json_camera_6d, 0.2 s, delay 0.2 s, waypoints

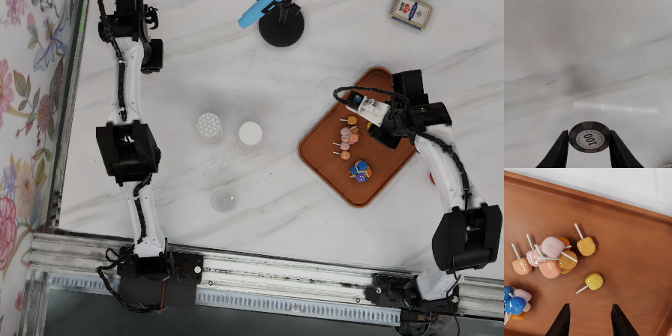R 292 -101 1283, -21 -3 98, 49 -87 7, 38. L -251 -246 1304, -1 9 100, 100 -1 1, 39. Camera 1333, 1 -9 -100
{"right": {"position": [0.292, -0.101, 1.283], "rotation": [-0.848, -0.493, -0.194, 0.489, -0.869, 0.074], "gripper": 0.038}, "left": {"position": [-0.251, -0.246, 1.304], "rotation": [-0.008, -0.996, 0.092, 1.000, -0.007, 0.010], "gripper": 0.039}}

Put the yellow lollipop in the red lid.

{"right": {"position": [0.288, -0.101, 1.312], "rotation": [-0.864, -0.441, -0.241, 0.436, -0.897, 0.076], "gripper": 0.038}, "left": {"position": [-0.251, -0.246, 1.304], "rotation": [-0.010, -0.995, 0.100, 1.000, -0.009, 0.010], "gripper": 0.031}}
